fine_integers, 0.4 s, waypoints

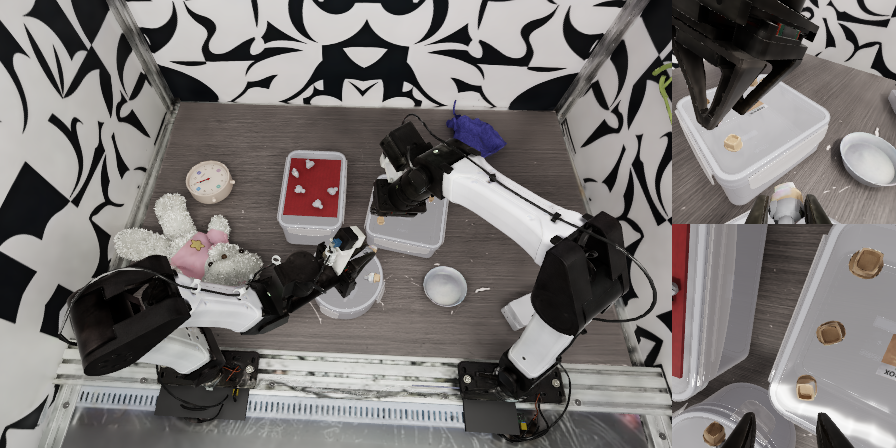R 318 -42 137, 19 31 -93, 17 -94 -28, 33. L 221 -8 127, 60 -76 -24, -77 -63 5, 20. Camera -99 29 843, 47 3 -88, 5 -100 -1
31802,-4215,13651,-28131,-2054,-3031,3295,22121,-782,12702,19247,-8716,14683,2008

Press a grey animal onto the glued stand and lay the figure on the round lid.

31907,-4413,11786,-31022,-3042,-546,3238,22034,-791,11265,19380,-9028,14745,0
